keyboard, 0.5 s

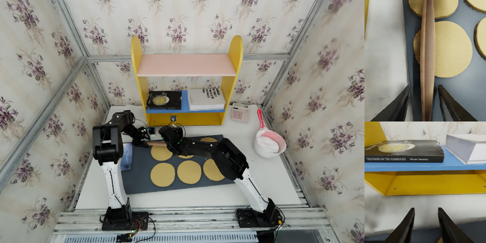R -44 768 610, -1 37 93, 100 1 1, 42. L -200 837 550, 55 83 -1, -3 0 -100, 51. Camera 874, 0 76 65, 100 -1 0

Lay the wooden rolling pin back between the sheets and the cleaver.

R> d4 r6 i1 q1 j1 x1 L> r23 w3 i1 q2 x51
